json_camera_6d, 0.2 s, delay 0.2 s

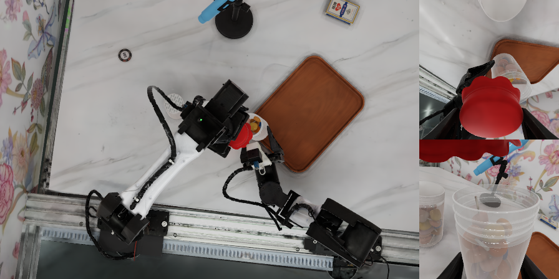R 128 -15 1230, -21 -96 19, 92 -26 -29, 62. L 60 -16 1124, 37 11 92, 47 -88 -9, 70. Camera 1333, 1 -9 -100
{"right": {"position": [0.128, -0.015, 1.230], "rotation": [-0.322, -0.113, -0.940, 0.924, -0.255, -0.286], "gripper": 0.062}, "left": {"position": [0.060, -0.016, 1.124], "rotation": [-0.797, -0.471, 0.378, 0.475, -0.875, -0.091], "gripper": 0.070}}

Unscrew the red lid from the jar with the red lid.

{"right": {"position": [0.180, -0.031, 1.238], "rotation": [-0.503, -0.174, -0.847, 0.827, -0.380, -0.413], "gripper": 0.021}, "left": {"position": [0.065, -0.040, 1.108], "rotation": [-0.636, -0.651, 0.416, 0.487, -0.756, -0.439], "gripper": 0.029}}
